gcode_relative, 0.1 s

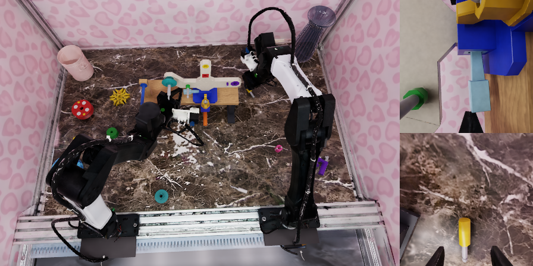R 510 -231 52, 22 10 -97, 41 -91 0, 49. L 435 52 143, 86 -49 -16, -13 8 -99, 0. Camera 5 -2 879, 34 -1 -94, -4 -100 0

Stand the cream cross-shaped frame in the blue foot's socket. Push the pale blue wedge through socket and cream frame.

T1 G91 G1 X0.0 Y0.0 Z0.0 A0.0 B0.0 C0.0 S49.0
